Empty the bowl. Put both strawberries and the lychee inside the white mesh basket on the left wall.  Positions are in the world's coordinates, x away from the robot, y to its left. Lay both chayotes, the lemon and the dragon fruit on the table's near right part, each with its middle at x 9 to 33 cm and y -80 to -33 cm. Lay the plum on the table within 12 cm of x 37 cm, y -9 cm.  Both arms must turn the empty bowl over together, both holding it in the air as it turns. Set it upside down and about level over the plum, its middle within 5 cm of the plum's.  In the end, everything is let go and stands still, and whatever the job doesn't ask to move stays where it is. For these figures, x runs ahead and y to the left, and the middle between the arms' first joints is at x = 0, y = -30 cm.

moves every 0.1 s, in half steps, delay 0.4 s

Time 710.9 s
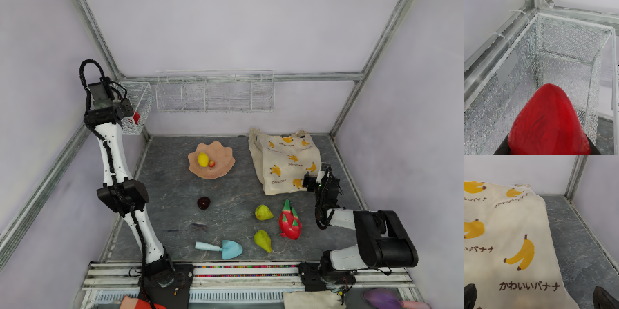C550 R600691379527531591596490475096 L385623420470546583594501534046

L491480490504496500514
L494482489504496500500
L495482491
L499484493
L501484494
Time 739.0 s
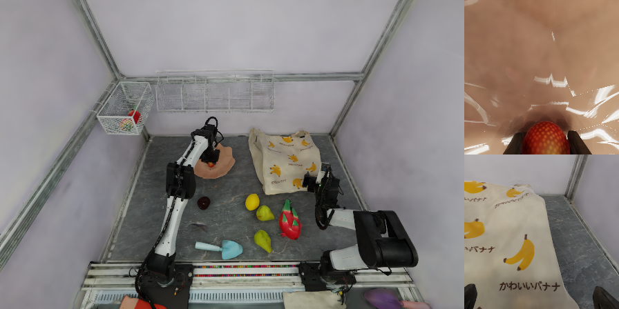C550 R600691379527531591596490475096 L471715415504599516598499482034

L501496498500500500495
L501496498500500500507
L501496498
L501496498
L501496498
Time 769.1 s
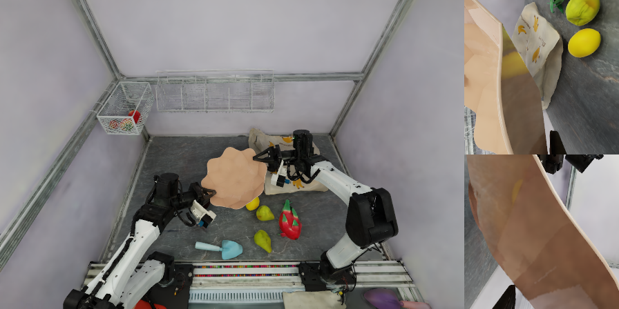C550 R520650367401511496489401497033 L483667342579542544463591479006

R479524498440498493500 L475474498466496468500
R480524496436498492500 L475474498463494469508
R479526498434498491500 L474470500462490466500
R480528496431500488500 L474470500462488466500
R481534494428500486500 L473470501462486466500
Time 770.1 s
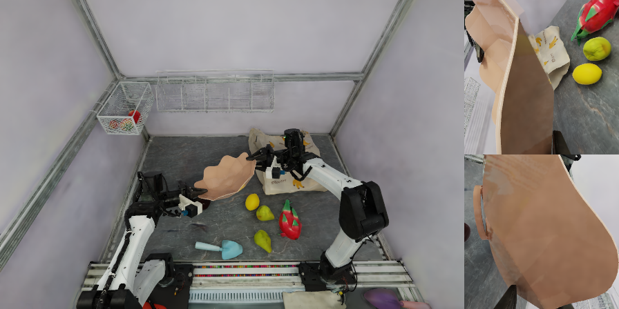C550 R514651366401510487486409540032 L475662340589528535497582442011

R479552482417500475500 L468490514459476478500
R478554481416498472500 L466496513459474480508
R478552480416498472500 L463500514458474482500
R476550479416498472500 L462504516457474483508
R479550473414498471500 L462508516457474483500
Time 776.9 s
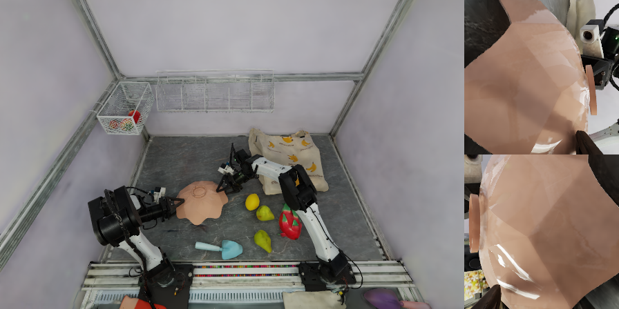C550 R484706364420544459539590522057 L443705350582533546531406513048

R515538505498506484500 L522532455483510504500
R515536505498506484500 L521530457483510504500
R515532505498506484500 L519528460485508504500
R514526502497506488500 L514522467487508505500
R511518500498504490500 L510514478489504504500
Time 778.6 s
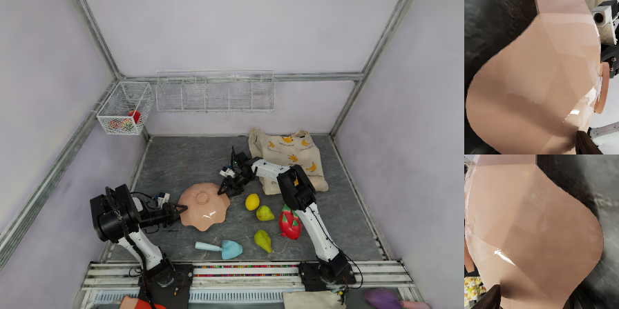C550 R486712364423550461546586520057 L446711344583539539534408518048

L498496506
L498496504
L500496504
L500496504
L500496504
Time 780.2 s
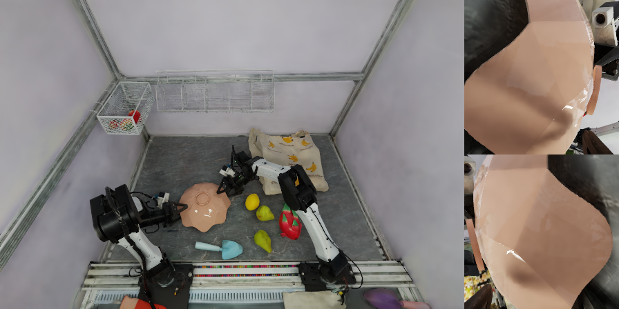C550 R486711364423550461546586521071 L445709344583538540534408518060

R535458520502508505500 L469464480520478520500
R526448516504506506500 L483458488524488526500
R519440511506504507500 L488458493525492528500
R513428506509502508500 L492458492524494530500
R509420504512500512500 L493460491524494530500
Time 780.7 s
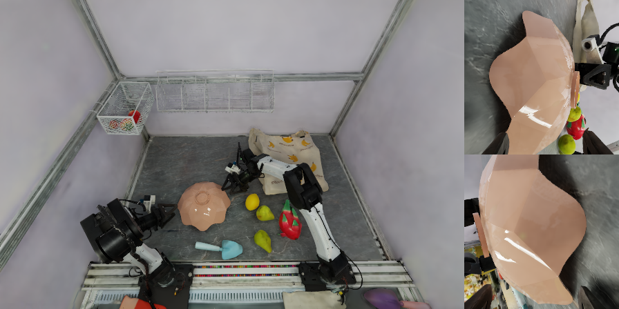C550 R493707368421552467548586519071 L434702342569539561539409514060

R510422502512500512500 L496464489524494530500
R510428502512500512500 L497466488524494530500
R511442500509500510500 L498476490520494524500
R509454500506500507500 L497482492515494520500
R505472498502500505500 L498496495508496512500
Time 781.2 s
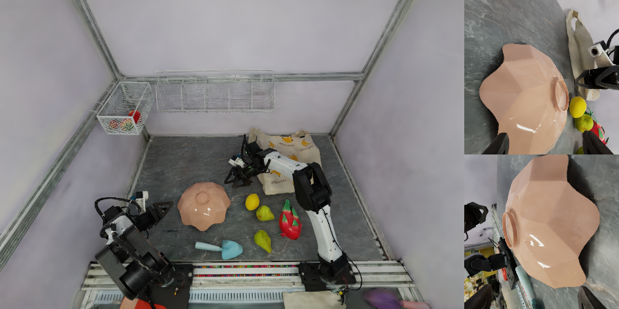C550 R495694370418551472545586525071 L432690341557539572558419498060

R503484499 L494504498502498505500
R503492499 L494512499
R502494501 L494512499
R502494501 L496510500
R502494501 L494510499
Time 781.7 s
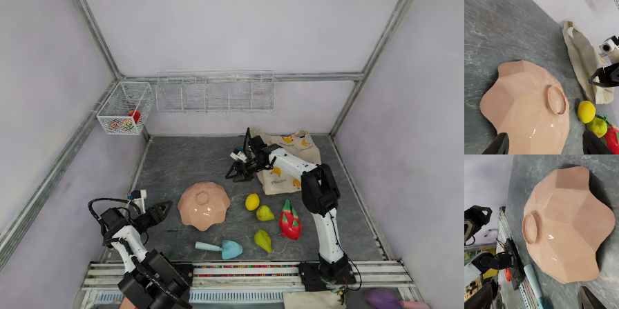C550 R496687370417550476543586529071 L433684339550537578569428490060

R502494501 L496510500
R501494498 L496508500
R499494497 L497506501
R497494497 L497502501
R497494497
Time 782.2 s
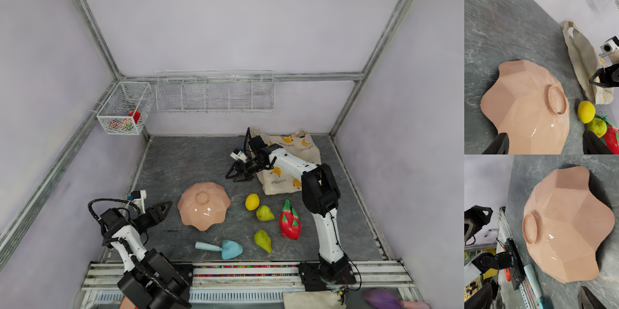C550 R497687370417550476543586528071 L433685339550538578568427491060

R497494497
R499496497
R498496499
hold
hold
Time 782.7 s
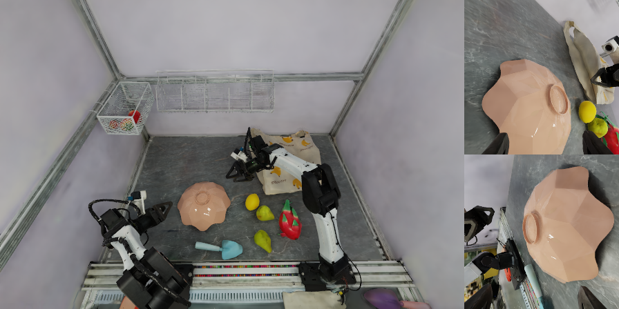C550 R497687370417549476543586528071 L432686339550538578568427491060

hold
hold
hold
hold
hold
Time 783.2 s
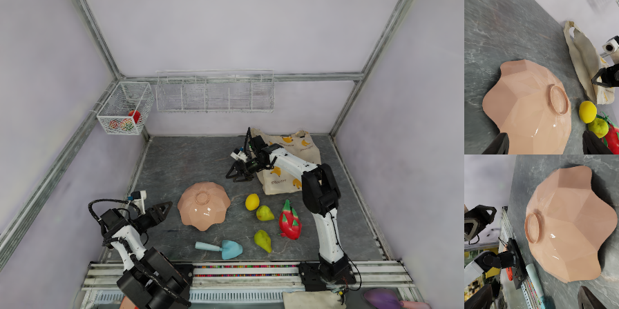C550 R497686370416549475542586528071 L432686339550538578568428491060

hold
hold
hold
hold
hold
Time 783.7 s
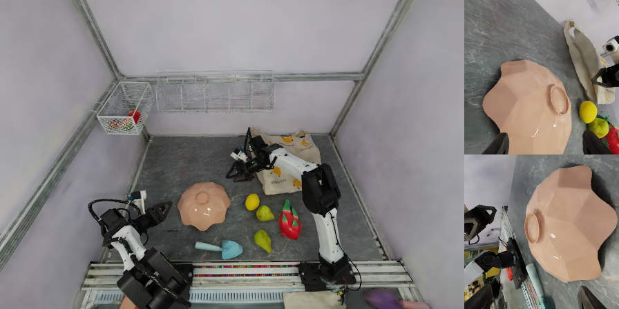C550 R497686370416549475542586528071 L432686339550538578569428491060

hold
hold
hold
hold
hold
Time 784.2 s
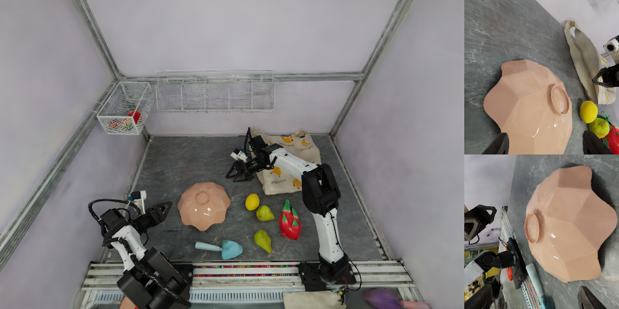C550 R497686370416549475542586528071 L432686339550538578569428491060

done
